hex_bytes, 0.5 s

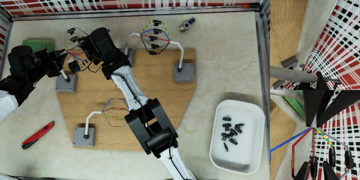R -312 788 406, -76 40 51, -18 -89 42, 25. L -388 789 373, 36 59 72, -30 -66 69, 10. Camera 942, -14 95 26, 99 14 0

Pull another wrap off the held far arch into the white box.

8078017C180B9B77EEFFF800800800800800800FFF
